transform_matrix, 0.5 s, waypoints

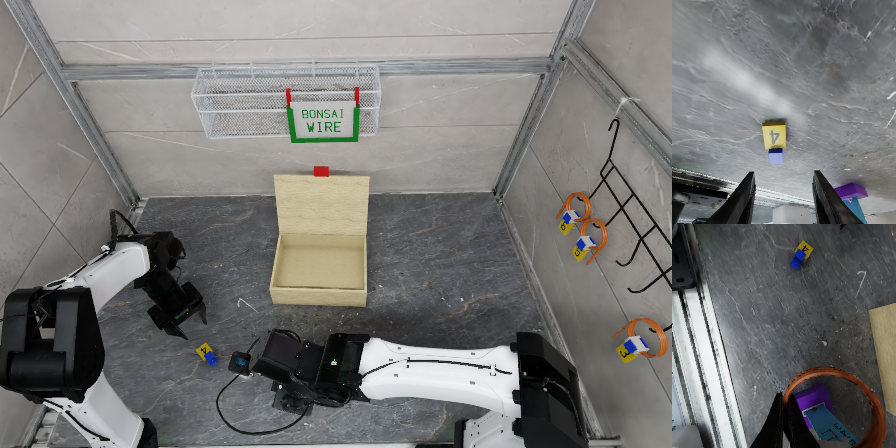R 118 41 157, 26 42 -87, 96 -21 19, 7. L 266 264 80, -16 -22 -96, 69 -73 5, 45. Camera -129 -58 885, 65 0 -76, -1 -100 -1
right matrix: 0.099 0.960 0.264 0.118 0.885 -0.206 0.418 0.041 0.456 0.192 -0.869 0.157; gripper: 0.007
left matrix: 0.709 0.686 -0.164 0.266 0.652 -0.726 -0.219 0.264 -0.269 0.048 -0.962 0.080; gripper: 0.045

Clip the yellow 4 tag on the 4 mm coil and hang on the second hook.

right matrix: 0.333 0.921 0.204 0.114 0.837 -0.388 0.385 0.041 0.434 0.043 -0.900 0.182; gripper: 0.000
left matrix: 0.687 0.695 -0.214 0.252 0.663 -0.719 -0.208 0.263 -0.298 0.000 -0.954 0.069; gripper: 0.046
